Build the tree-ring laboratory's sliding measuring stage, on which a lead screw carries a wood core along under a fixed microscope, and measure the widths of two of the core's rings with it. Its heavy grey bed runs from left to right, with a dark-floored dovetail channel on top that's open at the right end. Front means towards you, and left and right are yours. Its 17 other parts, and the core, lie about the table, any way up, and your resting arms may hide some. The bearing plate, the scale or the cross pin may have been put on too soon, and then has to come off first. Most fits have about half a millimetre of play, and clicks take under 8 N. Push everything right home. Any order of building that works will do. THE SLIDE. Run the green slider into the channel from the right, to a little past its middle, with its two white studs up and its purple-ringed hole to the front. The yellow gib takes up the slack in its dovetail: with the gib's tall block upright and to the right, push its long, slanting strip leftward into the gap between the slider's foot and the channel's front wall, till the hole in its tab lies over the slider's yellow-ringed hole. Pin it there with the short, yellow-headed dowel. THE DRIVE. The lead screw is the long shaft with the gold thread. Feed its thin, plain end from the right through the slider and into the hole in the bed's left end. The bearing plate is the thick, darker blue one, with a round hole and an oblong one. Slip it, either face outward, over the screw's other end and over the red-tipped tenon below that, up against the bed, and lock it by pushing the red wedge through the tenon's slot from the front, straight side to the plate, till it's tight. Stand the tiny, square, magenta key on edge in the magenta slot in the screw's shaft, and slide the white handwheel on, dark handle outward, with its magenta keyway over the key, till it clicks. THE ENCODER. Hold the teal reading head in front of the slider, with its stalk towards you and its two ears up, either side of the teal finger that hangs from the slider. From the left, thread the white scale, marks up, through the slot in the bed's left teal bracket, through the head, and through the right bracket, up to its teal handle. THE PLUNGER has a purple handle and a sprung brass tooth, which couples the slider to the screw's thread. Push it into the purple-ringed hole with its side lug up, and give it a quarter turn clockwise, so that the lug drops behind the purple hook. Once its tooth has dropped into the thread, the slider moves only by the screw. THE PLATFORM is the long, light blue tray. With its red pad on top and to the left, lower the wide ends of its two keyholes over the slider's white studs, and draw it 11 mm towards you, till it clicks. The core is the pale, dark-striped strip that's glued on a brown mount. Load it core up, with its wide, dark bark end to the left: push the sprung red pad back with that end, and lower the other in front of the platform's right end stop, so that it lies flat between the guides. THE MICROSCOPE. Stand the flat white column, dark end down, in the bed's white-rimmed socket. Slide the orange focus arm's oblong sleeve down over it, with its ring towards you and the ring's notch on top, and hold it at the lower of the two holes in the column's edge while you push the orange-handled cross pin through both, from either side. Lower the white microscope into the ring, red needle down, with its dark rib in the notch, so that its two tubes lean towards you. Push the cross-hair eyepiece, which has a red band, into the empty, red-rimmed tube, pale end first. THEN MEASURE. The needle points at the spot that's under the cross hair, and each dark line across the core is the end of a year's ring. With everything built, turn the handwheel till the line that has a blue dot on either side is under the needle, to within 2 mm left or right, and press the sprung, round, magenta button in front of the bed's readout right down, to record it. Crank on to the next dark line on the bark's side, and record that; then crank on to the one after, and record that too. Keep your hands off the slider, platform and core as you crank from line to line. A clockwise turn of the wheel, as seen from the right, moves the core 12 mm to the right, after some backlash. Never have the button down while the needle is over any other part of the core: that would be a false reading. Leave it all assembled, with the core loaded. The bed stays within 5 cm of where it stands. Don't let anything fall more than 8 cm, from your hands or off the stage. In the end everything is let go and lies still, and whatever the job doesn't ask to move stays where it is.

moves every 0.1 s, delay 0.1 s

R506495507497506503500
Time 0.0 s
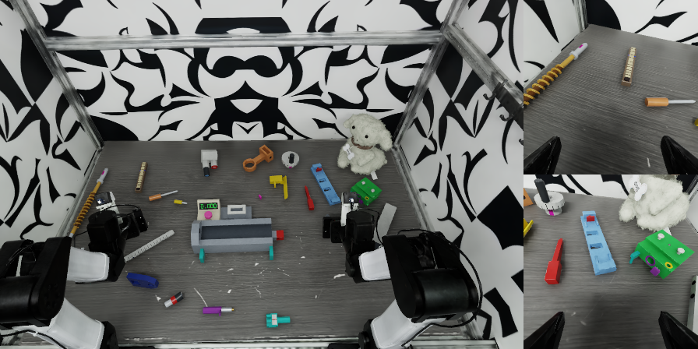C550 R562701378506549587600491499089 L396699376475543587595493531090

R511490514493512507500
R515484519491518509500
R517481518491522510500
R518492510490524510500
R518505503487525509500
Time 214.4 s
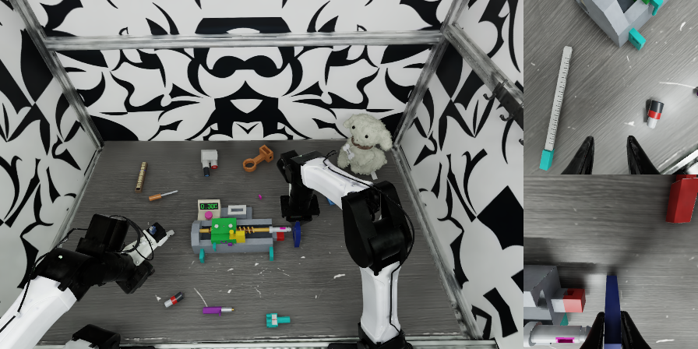C550 R526701370500600498600500505014 L428685330521589539576511435028

R500503502 L503475512509518482500
R500503501 L508475515510517478500
R500503501 L503474520511513476500
R500502501 L504473520512512477500
R500502501 L507473518514512479500
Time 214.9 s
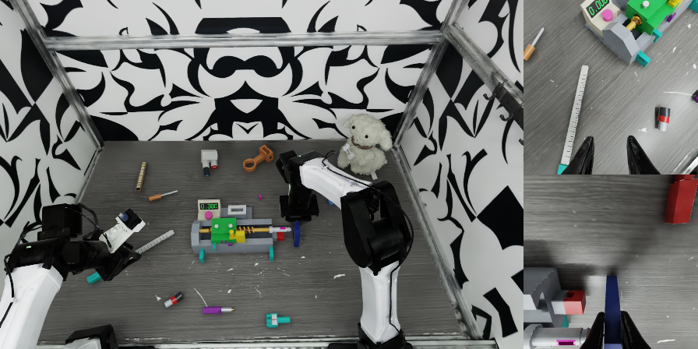C550 R526701370501600499600499504014 L422679336537581545573504432028

R500502501 L507473515515510482500
R501502500 L505475512514509485500
R501502500 L505478510512507487500
R501502500 L505480509511506489500
R501502499 L505482507510505489500
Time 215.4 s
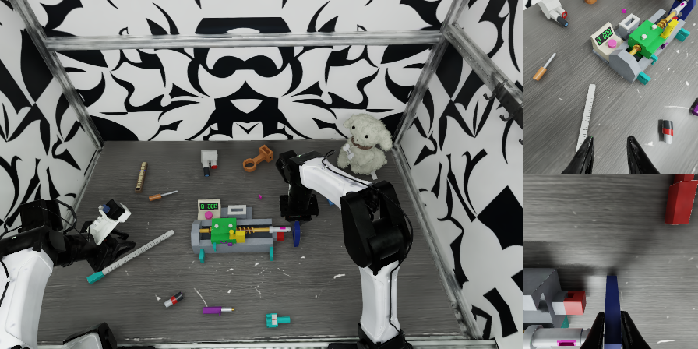C550 R526701370501600499600499504014 L419674341551570550571499429028

R501502499 L504483507509505490500
R501502499 L503483507509504490500
R501502499 L503483507509504491500
R501502499 L504484506508504492500
R501502499 L506486504506504493500
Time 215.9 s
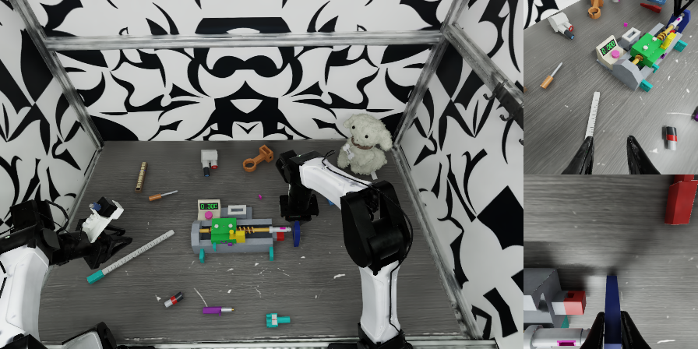C550 R526701370501600499600499504014 L417672343555563555570500429028

R501502499 L507488503505504493500
R501502499 L507489502505504494500
R501502499 L507490502505504494500
R501502499 L506490502504504494500
R501502499 L506491501504503495500
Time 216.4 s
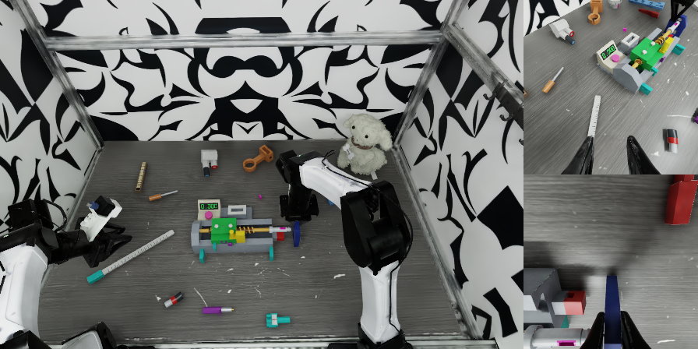C550 R526701370501600499600499504014 L418670344557561555569500428028

R501502499 L505493500503502496500
R501502499 L504496499501501497500
R501502499 L502498499
R501502499
R501502499
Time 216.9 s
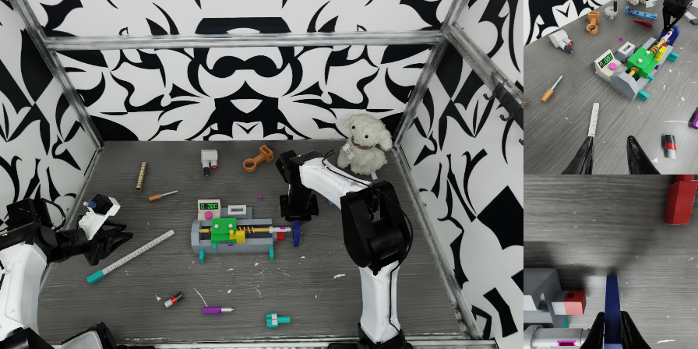C550 R526701370501600499600499504014 L419668345561556556568499426028

R501502499
R501502499
R499502498
R497502497500500500490
R495502497
R494502496
R494502496
R494502496
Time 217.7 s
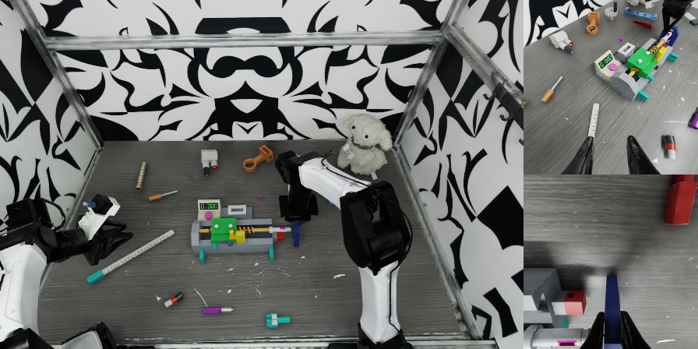C550 R526701370502600499600498504014 L419668345561556556568500426028

R495502497
R495502497
R495502496
R495502497
R495502497
R495502497
R495502496
R495502497
R495502497
R495502497
R495502497
R495502496499500503490
R495503495
R495503495
R495503495
R495503495
R495503495
R495503495
R496503495
R495503495
R495503495
R495503495
R496503495
R495502495
R495503495
R495502495
R495503495
R495502495
R495502495
R495502495
R495502495
R495502495
R495502495
R495503495
R495502495
R495502495
R495502495
R495503495
R495502495
R495502495
R495502495
R494502495
R493502495
R492502495
R492502495
R491502495499501503490
R490502495499501503490
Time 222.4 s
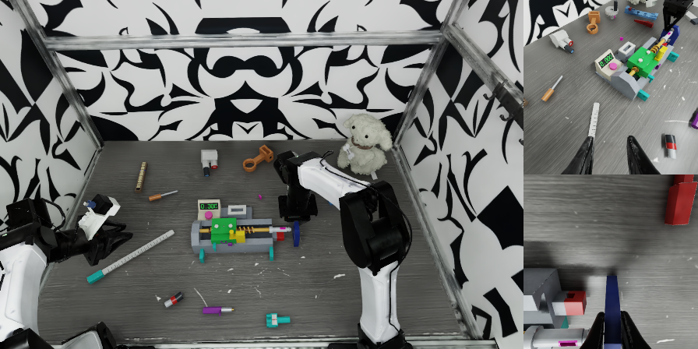C550 R525701370503600500600497505014 L419668345561557556568500427028

R489502495499501503490
R488502495499500503490
R486502495499500504490
R485502495499500504490
R485503495498501505490
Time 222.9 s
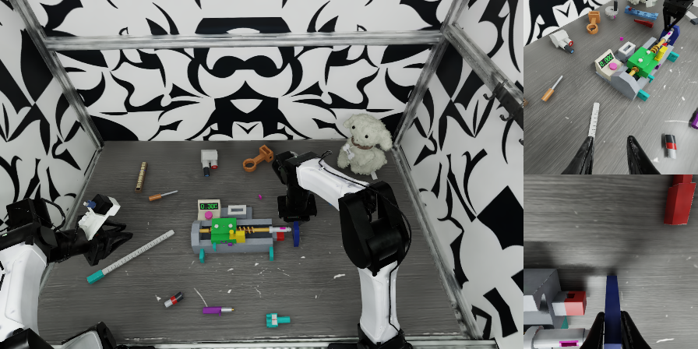C550 R525701370505600501600495505014 L419668345561557556568500427028

R486503495498501505490
R486503495498501506490
R486503495498501506490
R486503495498501506490
R486503495498501506490
R486503495498500506490
R486503495498500506490
R486503495498500506490
R486503495498500506490
R486503495498500506490
R486503495498500506490
R486503495498500506490
R490503496498501506490
R493503497498501506490
R496503497498501506490
R497503498498501506490
R500503498498501506490
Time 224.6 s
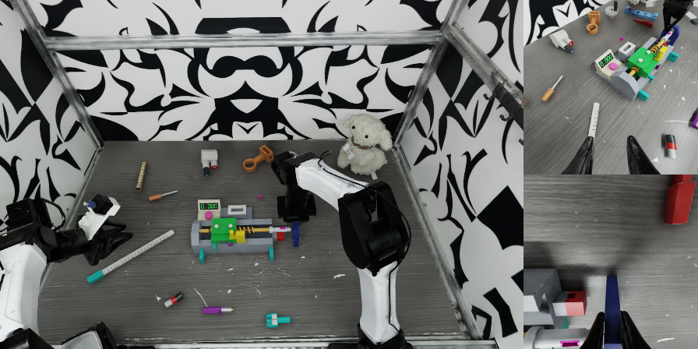C550 R525701370505600501600495504014 L419668345561557556568500427028

R501502498498500505490
R503502498499500504490
R502502497499499504490
R501502497499499503490
R500502496499499503490
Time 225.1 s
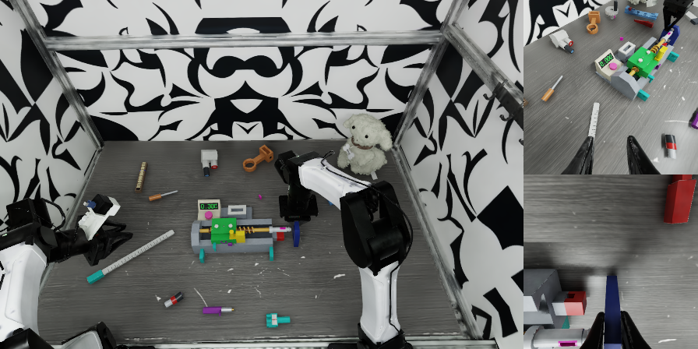C550 R525701370502600500600498503014 L419668345561557556568500427028

R500502496
R500502496
R500502496
R500502496
R500502496
R500502497
R500502496
R500502496
R500502496
R500502496
R497502496
R494502496
R492501496499498502490
R494501496
R494501497
R494501496
R494501496
R494501496
R494501497
R494501496
R494501496
R494501496
R494501496
R494501497
R494501497
R494501497
R494502496
R494502495
R494502495
R494502495
R494502495
R494502495
R494502495
R494502495
R494502495
R494502495
R494502495
R494502495
R494502495
R494502495
R494502495
R494502495
R494502495
R494502495
R494502495
R494502495
R494502495
R494502495
R494502495
R494502495
R494502495
R494502495
R494502495
R494502495
R494502495
R494502495
R494502495
R493502495
R492502495
R491502495
R491502495
R491502495
R490502495
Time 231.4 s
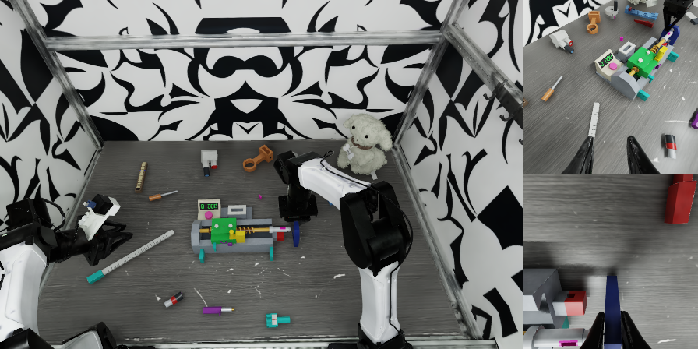C550 R525701370503600500600497504014 L419668345561557556568500427028

R488502495499500503490
R487502495499500503490
R485502495499500503490
R486503495498500504490
R487503496498501505490
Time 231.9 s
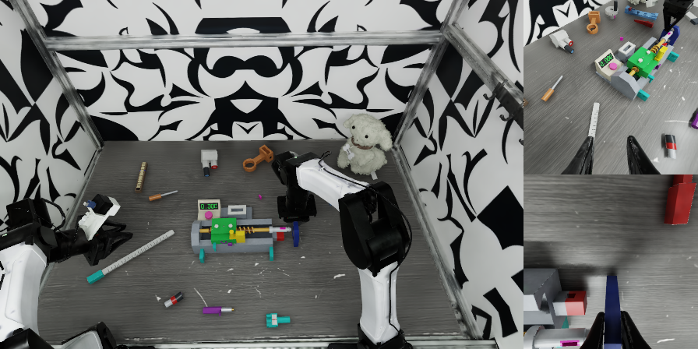C550 R525701370505600501600495505014 L419668345561557556568500427028

R487503496498501505490
R487503496498501505490
R487503496498501505490
R487503496498501505490
R487503496498500505490
R487503496498500505490
R487503496498500505490
R487503496498500505490
R487503496498500505490
R487503496498500505490
R487503496498500505490
R493503498498501505490 L511506501498505506500
R499503499498501505490 L521511502496510511500
R503503500498501505490 L528514502495513517500
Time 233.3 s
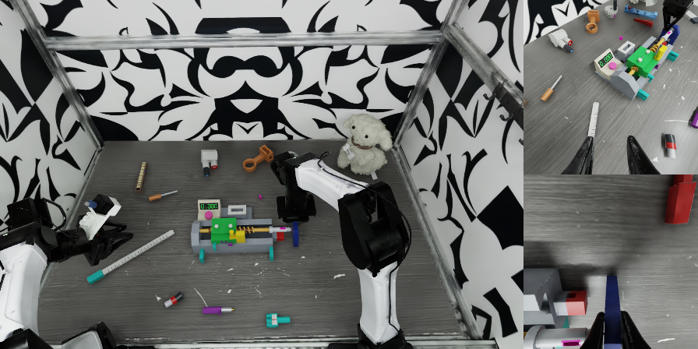C550 R525701370505600501600495504014 L421669344561558553566500425028

R506503500498501506490 L525515505496512520500
R504502499498500505490 L522514508499509523500
R501502498499499504490 L521513510501508524500
R500502498 L523510511504507524500
R500502498 L524506513507506524500
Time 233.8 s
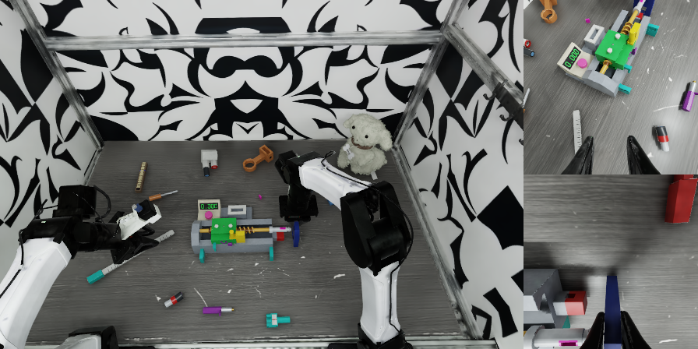C550 R525701370501600499600499503014 L435674343557574536545509411028

R500502498 L527502514511505523500
R501502498 L530499514513504522500
R500502498 L531494513516502519500
R500502498 L532489513518501516500
R500502498 L523488514517498511500
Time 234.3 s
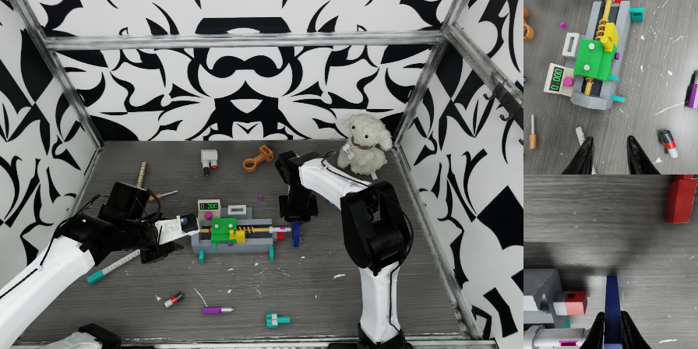C550 R525701370501600499600499503014 L451675342543583535524527407028

R501502498 L525486515518498508500
R500502498 L529486515519498507500
R500502498 L531485513518499505500
R500502498 L535489520518499503500
R500502498 L535494528519499502500
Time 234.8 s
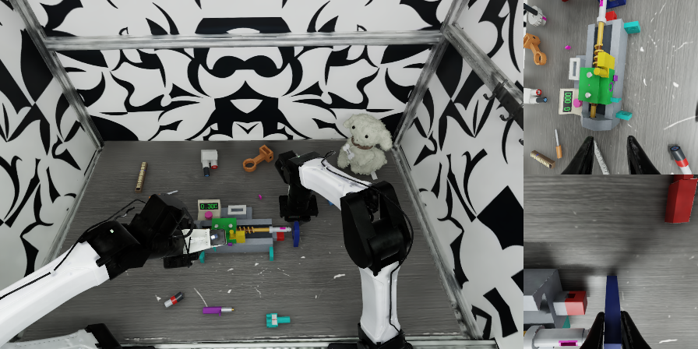C550 R525701370501600500600499503014 L462673341538581544512543411028

R500502498 L537497531519499501500
R501502498 L541499530519500500500
R500502498 L543499528520501499500
R500502498 L543501527520501499500
R500502498 L544503523521502498500
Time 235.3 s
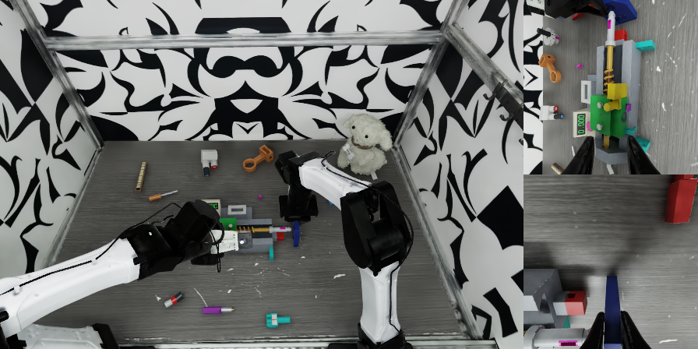C550 R525701370501600500600499503014 L476676347536576554507556417028

R500502498 L545505519521502498500
R501502498 L544506515521502498500
R500502498 L542511510520501498500
R500502498 L539512507519500498500
R501502498 L536511504518500497500
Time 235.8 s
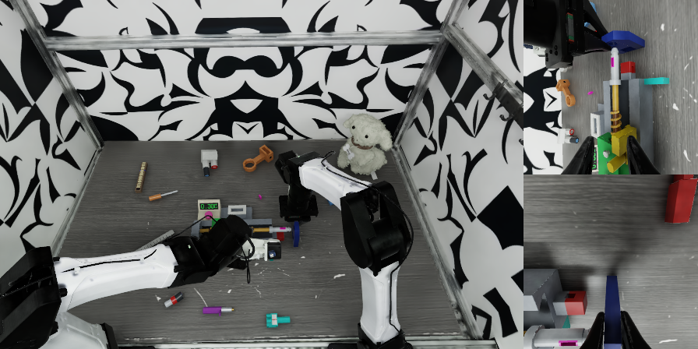C550 R525701370501600500600499503014 L495682350541564565499571430028

R500502498 L526505505516499497500
R500502498 L520503503514498496500
R500502498 L516502502513497496500
R500502498 L515505500511497497500
R500502498 L512507499510498498500
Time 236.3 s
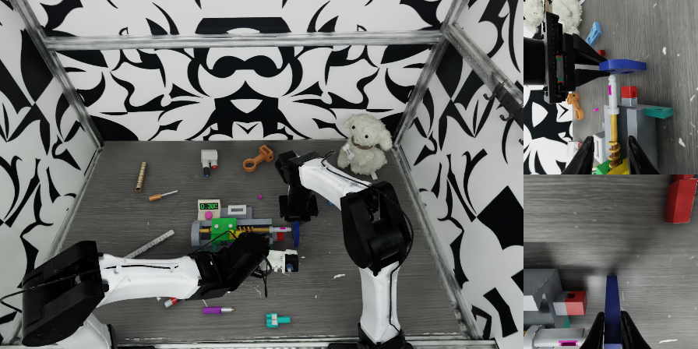C550 R525701370501600500600499503014 L505686349544555571499580440028

R500502498 L509506500509498498500
R500502498 L506504500508497498500
R500502498 L506504499507497498500
R500502498 L506505499507498499500
R501502498 L505506499507498499500
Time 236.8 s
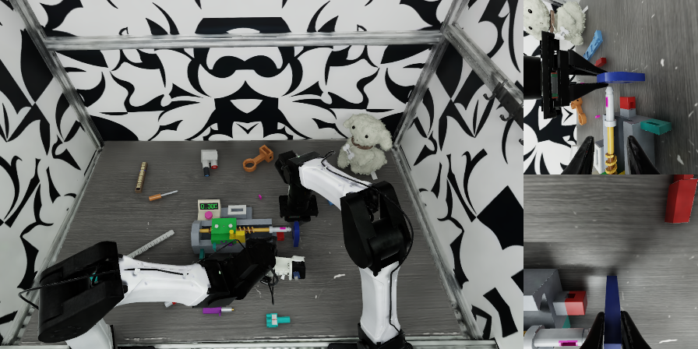C550 R525701370501600500600499503014 L509688348545550574499583444028

R500502498 L504506499506498499500
R500502498 L501504500505497499500
R500502498 L499503500504497499500
R500502498 L498502501504497500500
R500502498 L498503501503497500500
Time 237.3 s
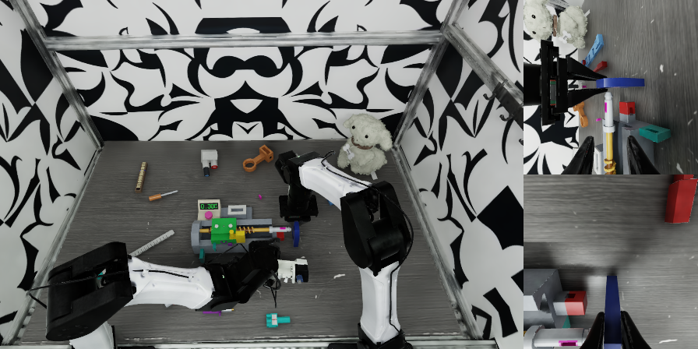C550 R525701370501600500600499503014 L511689348546548575499585447028

R500502498 L498504500503497500500
R500502498 L498504500503498500500
R501502498 L498504500503498500500
R500502498 L498502501
R500502498
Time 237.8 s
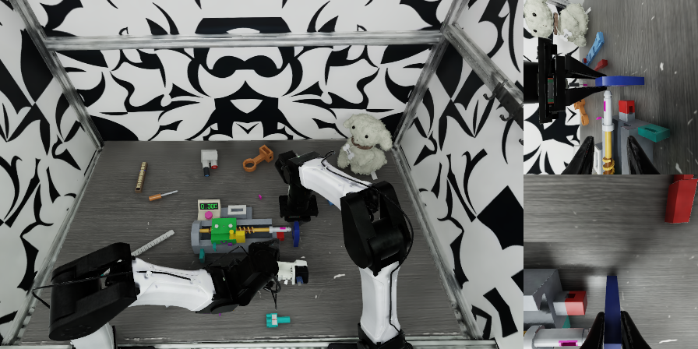C550 R525701370501600500600499503014 L510690348544546577500586448028

R501502498
R500502498
R500502498
R500502498
R501502498
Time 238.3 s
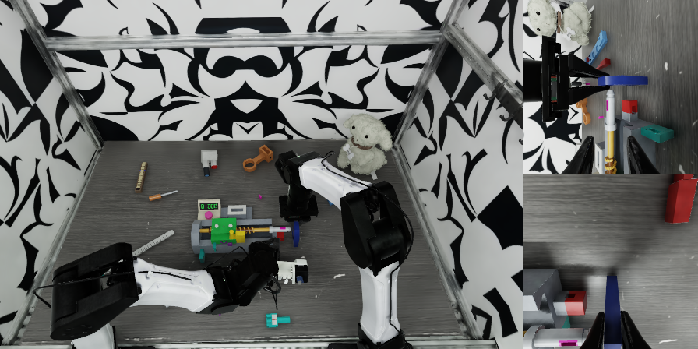C550 R525701370501600500600499503014 L510689348544545578501586450028

R501502498
R497502498
R495502497
R492502497
R494501498
R495501498
R495501498
R494502498
R495502498
R495501498
R495502498
R494501498
R494501498
R495501498
R495501498
R495502498
R495502498
R495502498
R495502498
R495502498
R495502498
R495502498
R495502498
R495502498
R495503497
R495502498
R495502498
R495502498
R495502498
R495502498
R495502498
R495502498
R495503497
R495503497
R495503497
R495503497
R495503497
R495503497
R495503497
R495503497
R495503497
R495503497
R495503497
R495503497
R495503497
R495503497
R495503497
R494503497
R493503497
R493503497
R492503497
R491503497
R490503497
R490503498
R489503498
R487503498
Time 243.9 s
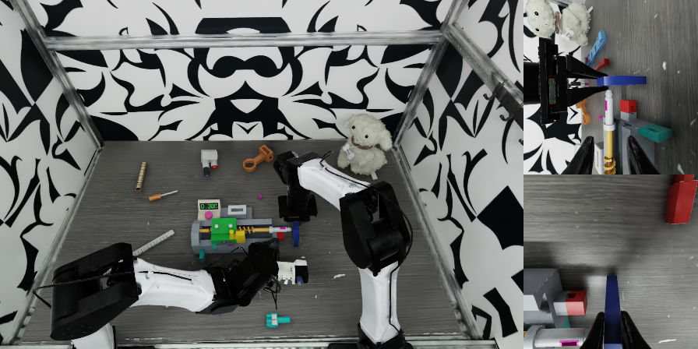C550 R525701370503600500600497504014 L510690348544545578501586449028

R486503498
R487503498500500503490
R487503498500501504490
R487503498500501504490
R488503498499501505490
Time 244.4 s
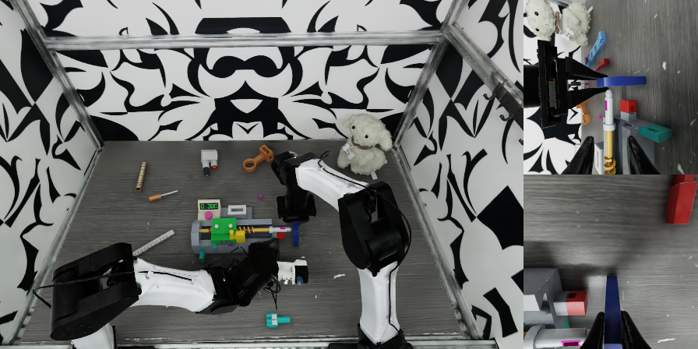C550 R525701370505600501600495504014 L510690348544545578501586449028

R488503498499501505490
R488503498499500505490
R488503498499500505490
R488503498499501505490
R488503498499501505490
R488503498499501505490
R488503498499500505490
R488503498499500505490
R488503498499500505490
R491503498499501505490
R495503499499501505490
R497503499499501505490
R498503499499501505490
R500503498499501505490
R502503497499501505490
R504502497499500505490
R503502497499500504490
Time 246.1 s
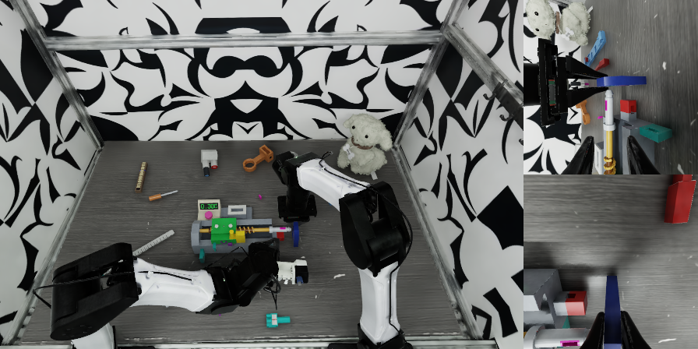C550 R525701370503600501600497503014 L510690348544545578501586449028

R501502496499499503490
R501502496
R501502496
R501502496
R501502496
R500502496
R501502496
R501502496
R501502496
R501502496
R501502496
R500502496
R498502496
R495502495
R493502496500498502490
R494502496
R495502496
R495502496
R495502496
R495502496
R495502496
R495502496
R495502496
R495502496
R495502496
R495502496
R495502496
R495502496
R495502495
R495503495
R495503495
R495502495
R495503495
R495503495
R495503495
R495503495
R495503495
R495503495
R495503495
R495503495
R495503495
R495503495
R495503495
R495503495
R495503495
R495503495
R495503495
R495503495
R495503495
R495503495
R495503495
R495503495
R495503495
R495503495
R495503495
R495503495
R495503495
R495503495
R494503495
R493503495
R493503495
R492503495
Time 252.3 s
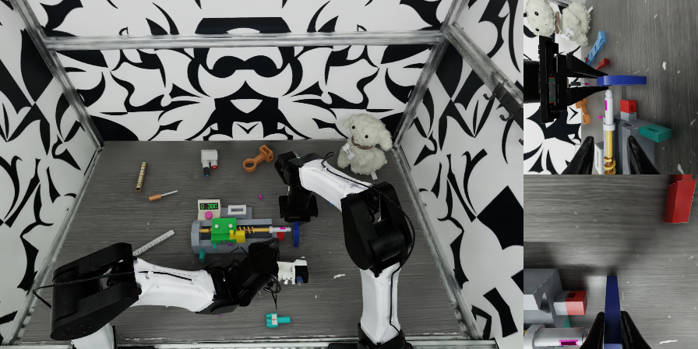C550 R525701370502600501600498503014 L510690348544545578501586449028

R492503495
R492503495
R490503496
R489503496
R488503495
